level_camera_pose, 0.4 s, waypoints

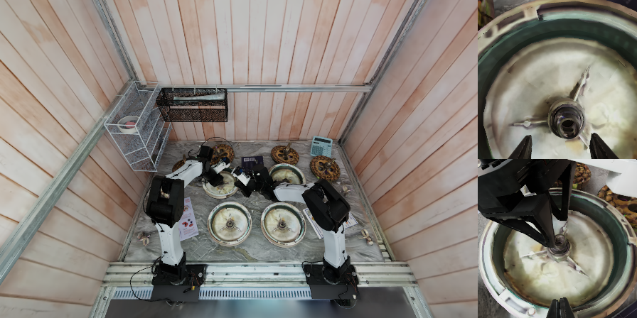R -25 828 521, -76 52 39, 46 0 89, 0. L -121 849 564, 31 91 26, 66 0 -76, 45. Camera 907, -1 77 64, 100 2 0
R494707380424552539546500589000 L470712391531591526566500424045

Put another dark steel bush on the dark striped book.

R494712381426554540548501588000 L471717391532591527566499425046
